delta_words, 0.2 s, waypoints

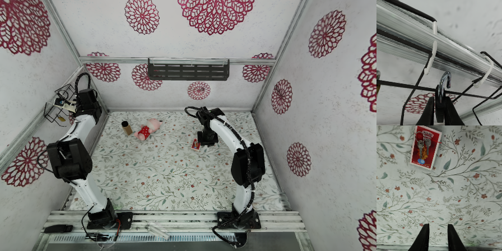R 101 718 468, -2 100 6, 100 2 2, 23. L -616 568 599, -94 18 28, 15 -52 84, 12. Camera 878, 1 76 65, 100 -1 0

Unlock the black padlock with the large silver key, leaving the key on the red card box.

R right 0 tipaway 0 close 1 L left 7 down 4 away 2 tipnear 5 ccw 2 tipleft 2 close 12
